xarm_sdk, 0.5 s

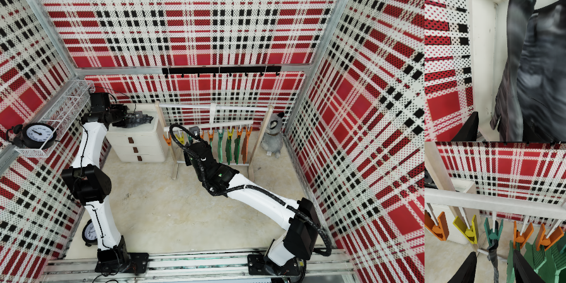R 358 19 336, 92 30 -25, 31 -95 0, 41. L 587 371 297, 83 -9 -56, -56 -4 -83, 36. Camera -122 -62 885, 67 1 -75, 1 -100 0
right.set_servo_cartesian([358.1, 18.6, 336.1, 179.8, -75.8, 18.5])
right.set_gripper_position(388)
left.set_servo_cartesian([587.3, 371.4, 296.8, -123.9, -4.9, -92.8])
left.set_gripper_position(338)

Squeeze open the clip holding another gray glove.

right.set_servo_cartesian([358.2, 18.7, 336.2, 179.7, -75.8, 18.6])
right.set_gripper_position(401)
left.set_servo_cartesian([555.8, 372.4, 314.9, -123.6, -4.9, -92.3])
left.set_gripper_position(341)
